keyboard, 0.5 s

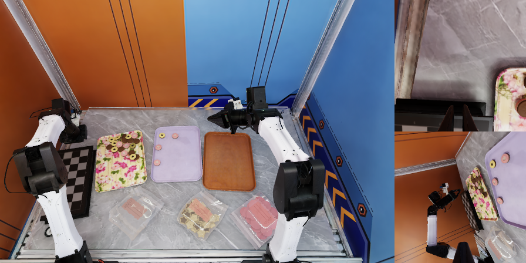R 49 622 586, -87 38 32, 32 92 -23, 0. L -529 811 635, -10 94 32, 98 3 22, 10. Camera 881, 0 77 64, 100 1 0

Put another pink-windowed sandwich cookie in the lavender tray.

L> d1 s1 x10
